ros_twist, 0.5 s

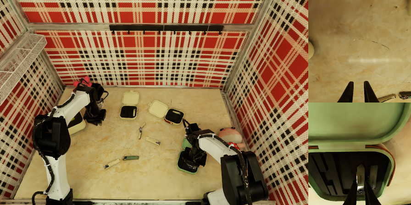R 197 -253 26, -9 3 -100, -35 -94 0, 11. L 394 236 90, -1 1 -100, -3 -100 -1, 15. Camera -121 -60 883, 64 0 -76, 0 -100 1

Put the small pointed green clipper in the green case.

right_twist: {linear: {x: 0.001, y: 0.002, z: 0.029}, angular: {x: 0.00, y: 0.00, z: 0.00}}
right_gripper: {position: 0.026}
left_twist: {linear: {x: 0.000, y: 0.000, z: 0.000}, angular: {x: 0.00, y: 0.00, z: 0.00}}
left_gripper: {position: 0.014}
